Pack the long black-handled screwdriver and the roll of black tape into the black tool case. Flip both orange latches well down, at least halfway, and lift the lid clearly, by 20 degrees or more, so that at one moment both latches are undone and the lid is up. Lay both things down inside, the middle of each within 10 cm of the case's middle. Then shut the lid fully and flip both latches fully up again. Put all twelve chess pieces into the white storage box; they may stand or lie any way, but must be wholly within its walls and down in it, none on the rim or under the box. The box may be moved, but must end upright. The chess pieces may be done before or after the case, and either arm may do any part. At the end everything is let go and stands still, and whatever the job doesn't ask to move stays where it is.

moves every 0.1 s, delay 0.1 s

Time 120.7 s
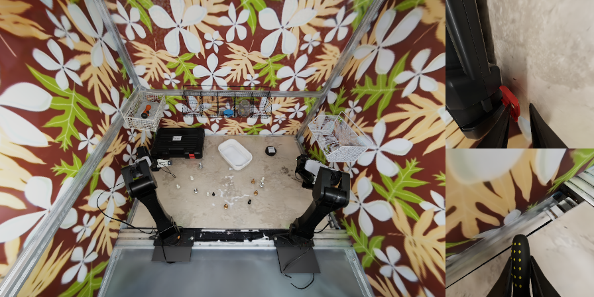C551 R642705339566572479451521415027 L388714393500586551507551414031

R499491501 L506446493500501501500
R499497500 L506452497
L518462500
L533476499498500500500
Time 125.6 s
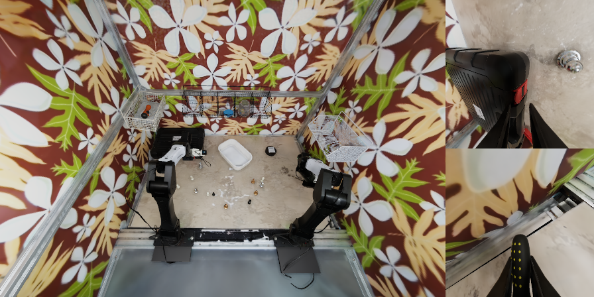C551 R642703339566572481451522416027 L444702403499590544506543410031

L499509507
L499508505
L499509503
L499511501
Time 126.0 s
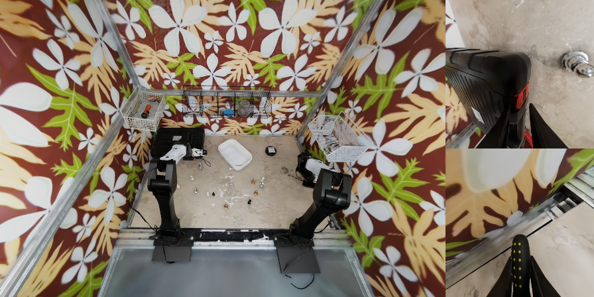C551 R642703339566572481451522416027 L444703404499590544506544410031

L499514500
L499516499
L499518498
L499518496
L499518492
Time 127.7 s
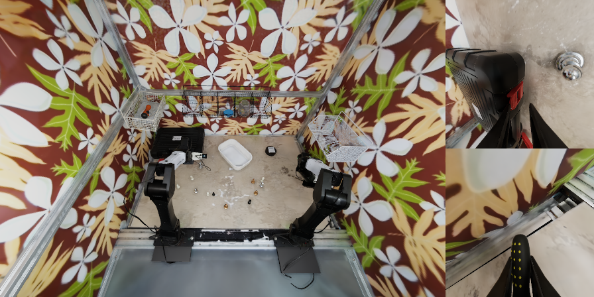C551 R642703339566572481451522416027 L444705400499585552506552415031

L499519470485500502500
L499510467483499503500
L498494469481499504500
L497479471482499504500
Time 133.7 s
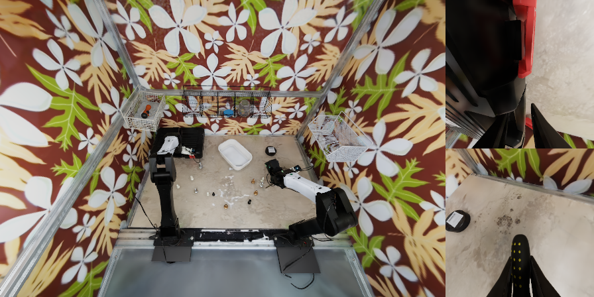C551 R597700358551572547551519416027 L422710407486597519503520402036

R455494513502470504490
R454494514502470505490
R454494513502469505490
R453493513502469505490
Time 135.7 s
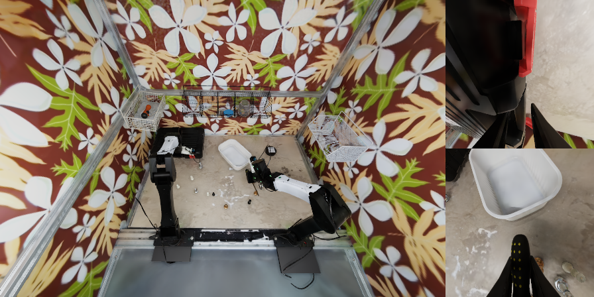C551 R537705370466580550592518534027 L422709407486597519503520402036

R443485500506464510490
R444485499506464510490
R445484497505464510490 L501492500502500499500
R446485496505464510490 L502484500504500498500
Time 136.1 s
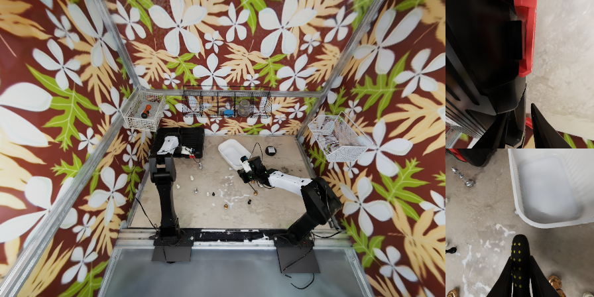C551 R526706371454579540581519556027 L422709407486597519503520402036

R447486492504464510490 L506477499506500496494
R449488489503464509490 L510474499508500496494
R449489486501464509490 L515478498508500495500
R448489485501464509490 L519483498508500495500
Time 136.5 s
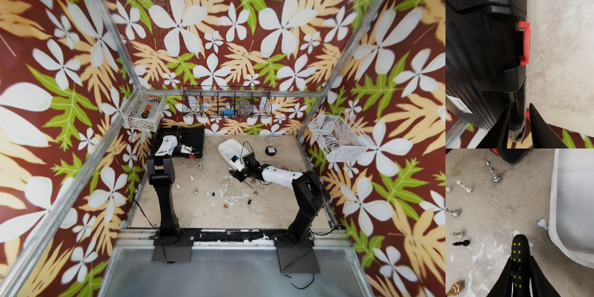C551 R512706371443579525562520576027 L424701405489596525503526403031

R450489483500464509490 L524491499508500495500
R453489481500464509490 L529496499508500495500
R457489480499465509490 L531500500508499494500
R461489480499465509490 L530501501509498494500
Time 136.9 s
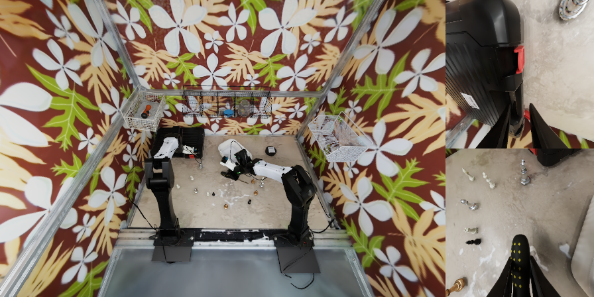C551 R499707369438578507537521591027 L432699402492595531502531405031

R471489481498473508490 L520500505508498495500
R475490481497475508490 L516500506507498496500
R477490480497477508490 L514500508507498496500
R475489483497478509490 L514502505506498497500
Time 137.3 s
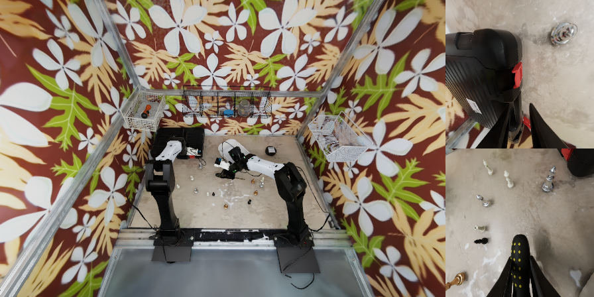C551 R492707367439579494518521596027 L437700401495593535503535407031

R477490482496480509490 L514501504506498497500
R480489483496483509490 L513500505506498497500
R482489484496485509490 L510500506506498497500
R482489485496486509490 L510501506506498497500
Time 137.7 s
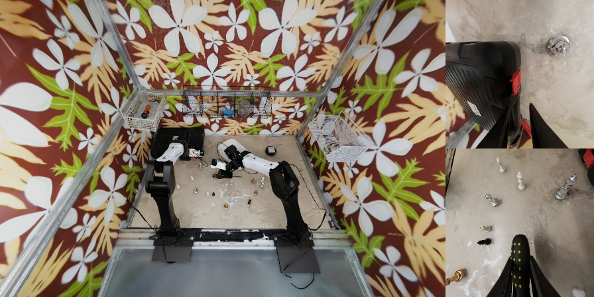C551 R487707365440579486505521598027 L440701400497592538503538408031

R481489485496486509490 L510502505505498497500
R481489485495487509490 L511501505505499497500
R485489486495490509490 L508499506504499497500
R488489487495492509490 L506498507504498498500
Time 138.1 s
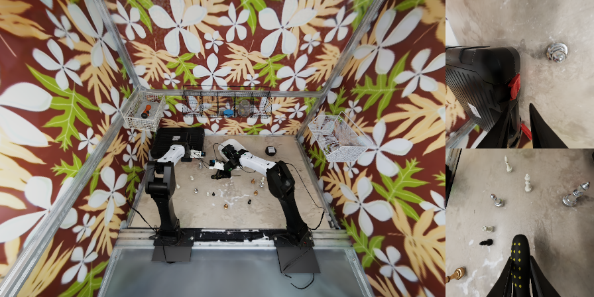C551 R485707364442579482498521598027 L442702399498592540504540408031

R489488488495494510490 L504498507503498498500
R488488490496494510490 L503499506503498498500
R488488491496495510490 L503499505502499498500
R489488492496495509490 L502499505
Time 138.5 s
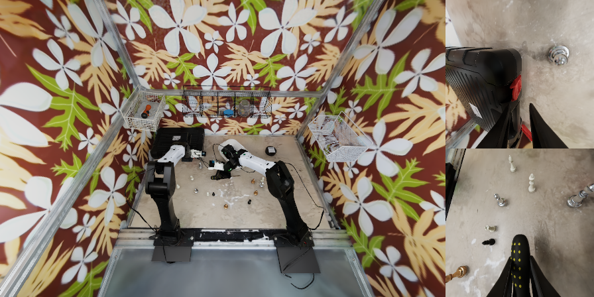C551 R484707362441578479495523597027 L443701400498591541505541409031

R490490493497496508490 L502499504
R492492495497497506490 L502500503
R495495495498498504490 L501500502
R497497498499499503490
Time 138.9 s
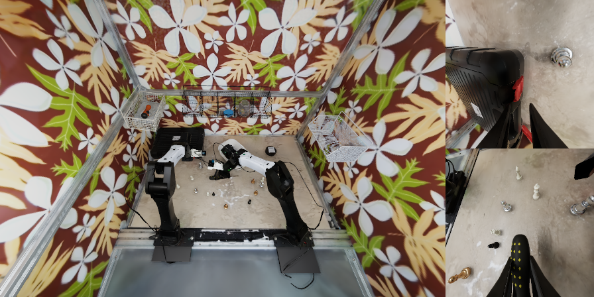C551 R482705361438574475491524597027 L443701400499591542506542410031

hold
hold
hold
R502502500
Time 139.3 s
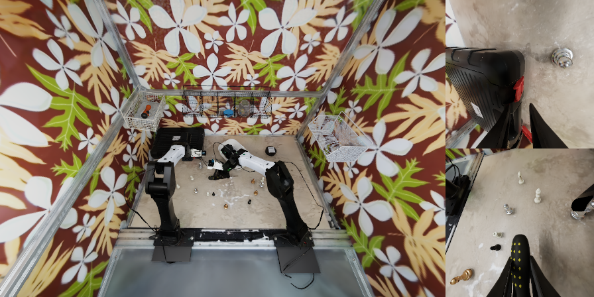C551 R481704361436573475490524596027 L443701400499590543506543410031

R502502500
R502502500
R502502499
R502502499
R502502499
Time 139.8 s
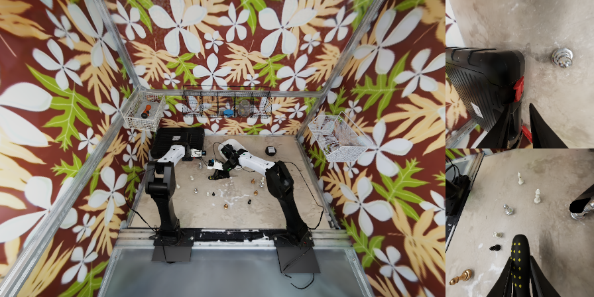C551 R482704361436573475490525596027 L443701400499590543506543410031

hold
hold
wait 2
R500512501
R500526501
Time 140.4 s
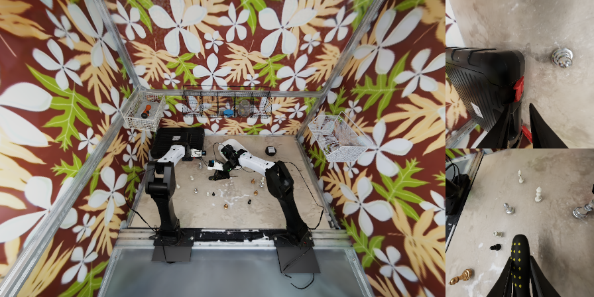C551 R482705360436573475490525596027 L443701400499590543506543410031

R500536502
R499540503
R498537504
R499530504
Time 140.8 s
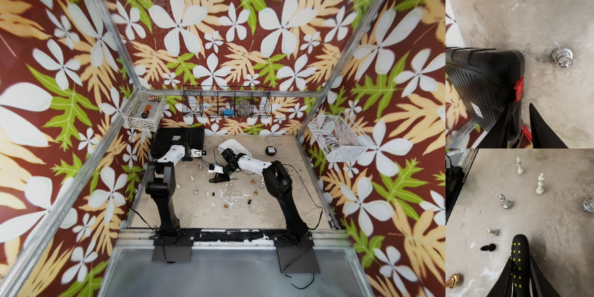C551 R482715360437573474490525596027 L443701400499590543506543410031

R498518504 L501505504
R498510504 L502508507
R499506503501501500524 L502512508
R500507502500501499524 L502515507
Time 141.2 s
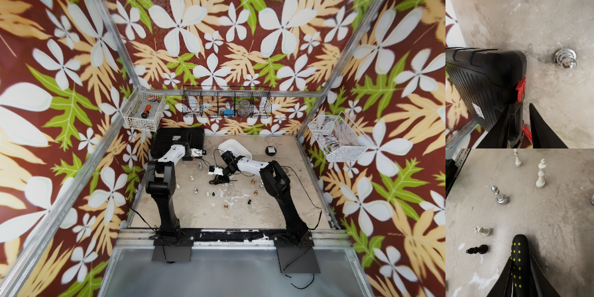C551 R482718360436573475489524597028 L444702402499590543506543410031

R501507501499501498521 L501515506
R502508500 L500513507
R504494501499505497500 L500512505
R507481502499509497500 L500512503
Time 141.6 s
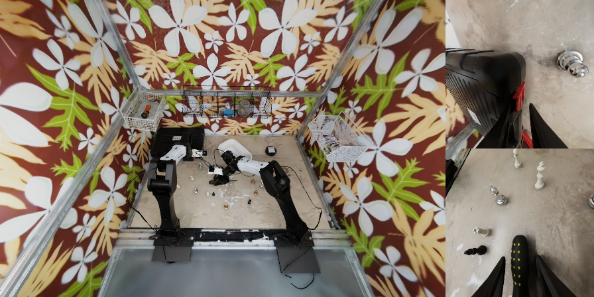C551 R481718361436573476490524597049 L444705403499591542506542409031

R510466503500513497540 L500511499
R512449506502516497540 L500512496
R508451508503513499524 L500512495
R512452511503515499500 L500510492
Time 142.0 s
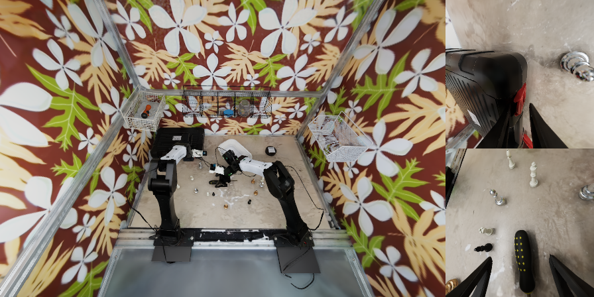C551 R484710362435574483502524597090 L444706404499590543506543410031

R519460511502516497500 L500509489
R530466514501517496500 L500508485
R535466518502517497500 L500505484
R541472523502520497500 L500502484
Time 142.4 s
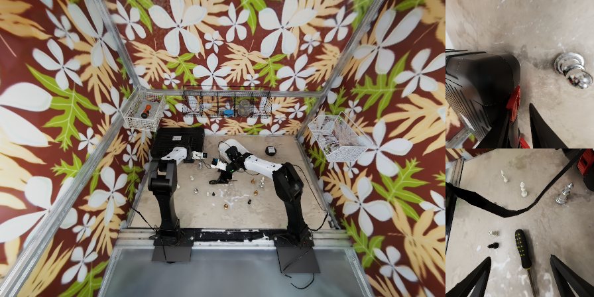C551 R492700366435576494518523596091 L444710400499591541505541409031

R544478524502522496500 L500500485
R543484522502521496500 L500500487
R542486523504520497500 L499502486
R541486525505520498500 L499503487
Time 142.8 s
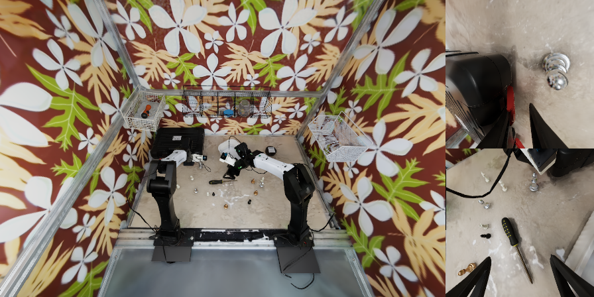C551 R504699371439579503535524590091 L444712398500591542505542409031

R541485527506519498500 L499504487
R540484528506519498500 L499502489
R540484528506518498500 L499501491
R541485526506518498500 L499492491499499502500
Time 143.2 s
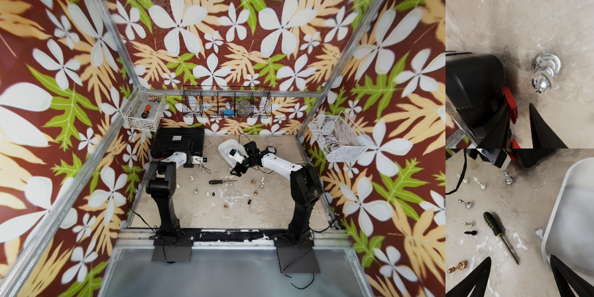C551 R517699378443581515552521583091 L444713396500591542505542409031

R542486526506518498500 L499485490497498503500
R542486525506518498500 L498476489496498503500
R542485526506518498500 L497467490495498504500
R542485526506519498500 L493462493496498504506
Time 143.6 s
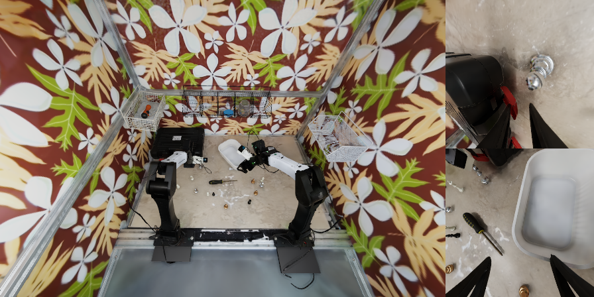C551 R531699385449582525566519572091 L445710395498592539504539408031

R542485525506519498500 L491463494495498504506
R543485525507518497500 L484472496493498505500
R543485525507518497500 L478480498492498505500
R544485525507518497500 L473491500491498506500
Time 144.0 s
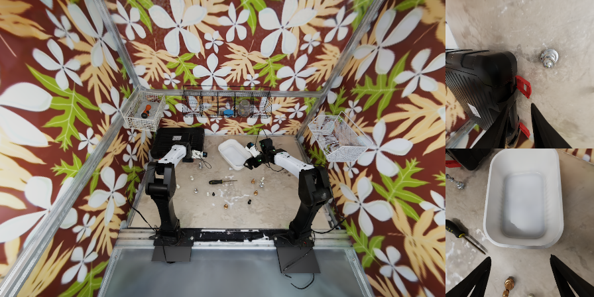C551 R545699392457583534578516560091 L444697398497592539504539408036

R544485525506519497500 L467504501488498506500
R544484525506519497500 L465513501487499506500
R544484525506519497500 L466513502487499506500
R544484527507518496500 L467511503488500506500
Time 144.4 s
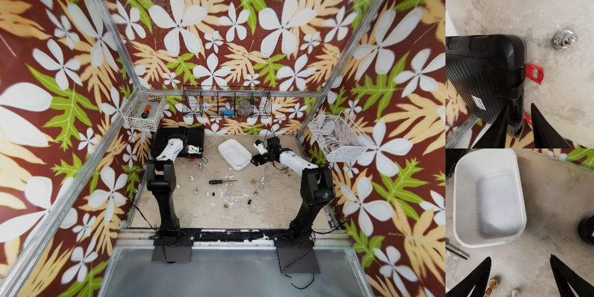C551 R558700397466584542588514545091 L436696403493594532505533406036

R544484529507518496500 L468509504489500506500
R544487531507519496500 L470513503489500505500
R544491532507519496500 L470517501488500505500
R544500530505520496500 L475522498489500505500
